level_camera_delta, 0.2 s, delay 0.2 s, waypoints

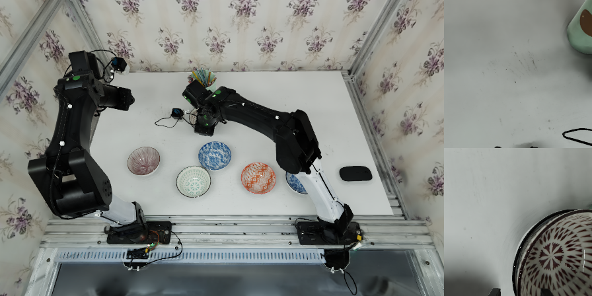R -82 730 541, -25 91 34, 17 -30 94, 28. L -313 596 555, 17 78 60, 96 0 -26, 18. Camera 818, -1 85 52, 100 1 0

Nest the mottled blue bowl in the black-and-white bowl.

R538461441501481501501 L500500501500500500499
